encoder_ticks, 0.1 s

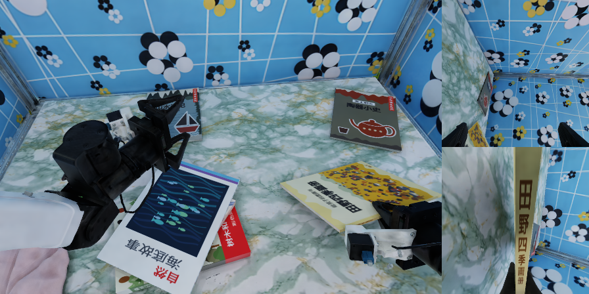R joints -4 19 7 -20 -12 -95, 230 -286 99, 85 14 -51, 51 4 86, 6. L joints -26 98 37 60 13 -90, 400 63 191, 77 -63 -4, 3 -2 100, 93. Camera 21 3 542, 65 -2 -76, -7 -100 -3
2005,2265,2132,1822,1916,966,6,1752,3168,2470,2735,2194,1026,93

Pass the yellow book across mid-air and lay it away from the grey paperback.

2006,2288,2128,1857,1919,895,0,1752,3181,2470,2698,2188,1026,93
